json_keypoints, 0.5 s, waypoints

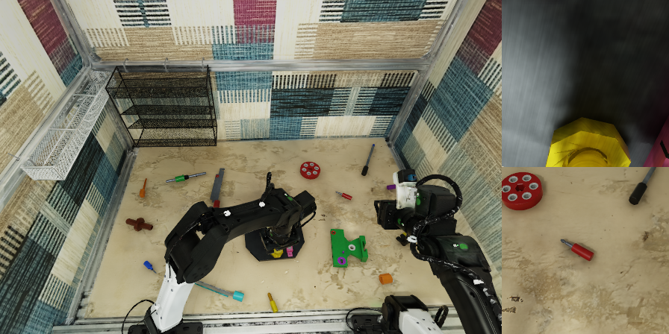R 256 -308 233, 81 0 -58, -2 -100 -1, 53. L 226 -16 58, 3 1 -100, 30 -95 0, 51. Camera -147 70 872, 65 -2 -76, -4 -100 -1
{"right": {"points": [158.2, -307.3, 302.9, 256.4, -271.3, 233.6, 255.3, -344.4, 232.7]}, "left": {"points": [221.6, -17.4, 177.8, 236.2, -50.0, 57.9, 214.9, 17.3, 57.8]}}

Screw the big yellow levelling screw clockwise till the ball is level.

{"right": {"points": [158.2, -307.3, 302.9, 256.4, -270.8, 233.5, 255.3, -345.0, 232.6]}, "left": {"points": [221.8, -17.7, 177.7, 230.7, -35.0, 57.8, 219.7, 1.0, 57.7]}}
